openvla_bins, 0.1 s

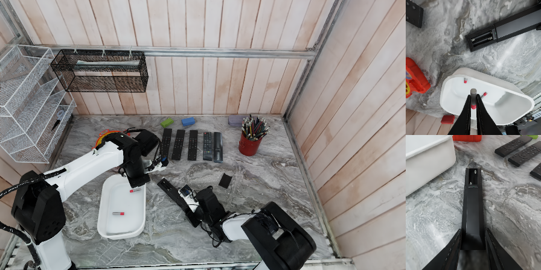R -59 276 885, -59 1 81, 67 -56 49, 40. L -234 174 843, -6 58 81, 47 73 -49, 9. Camera 879, 3 -64 -77

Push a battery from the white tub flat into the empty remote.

128 128 128 128 128 128 75 136 125 130 131 116 115 0
